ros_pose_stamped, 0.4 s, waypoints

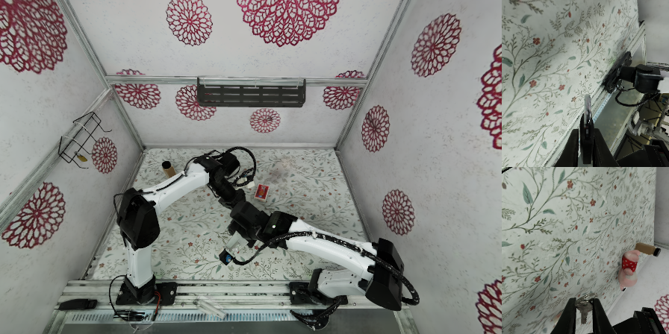R 164 -3 184, 32 52 -79, 43 66 62, 15. L 238 -39 182, -35 -59 -73, -45 -57 68, 12. Camera -135 -57 878, 65 -1 -76, 0 -100 1
right_pose: {position: {x: 0.1644, y: -0.0032, z: 0.1843}, orientation: {x: 0.264, y: 0.908, z: 0.313, w: 0.087}}
right_gripper: {position: 0.0152}
left_pose: {position: {x: 0.2381, y: -0.0389, z: 0.1821}, orientation: {x: 0.884, y: -0.290, z: -0.081, w: 0.359}}
left_gripper: {position: 0.0123}

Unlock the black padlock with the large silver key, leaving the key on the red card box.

right_pose: {position: {x: 0.1708, y: -0.0065, z: 0.1872}, orientation: {x: 0.273, y: 0.904, z: 0.314, w: 0.099}}
right_gripper: {position: 0.0000}
left_pose: {position: {x: 0.2338, y: -0.0355, z: 0.1833}, orientation: {x: 0.885, y: -0.286, z: -0.090, w: 0.356}}
left_gripper: {position: 0.0000}
